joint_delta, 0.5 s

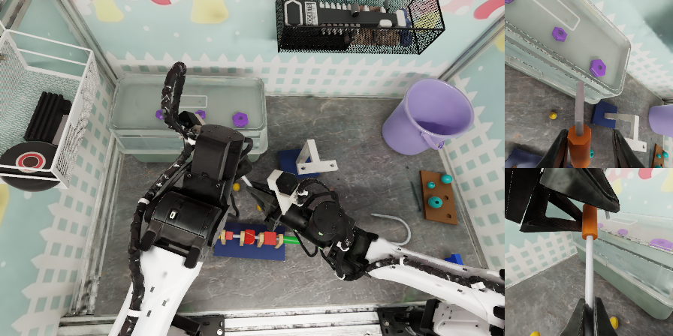R joints 56 103 59 36 4 8, 309 135 217, 61 78 -13, 78 -62 -11, 7. L joints -22 77 79 -44 -8 -49, 368 191 284, 75 -14 -65, 30 -80 52, 38. Camera 127 179 750, 40 -8 -91, -4 -100 7

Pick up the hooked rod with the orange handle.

R500500500500500500493 L506497478509512512501
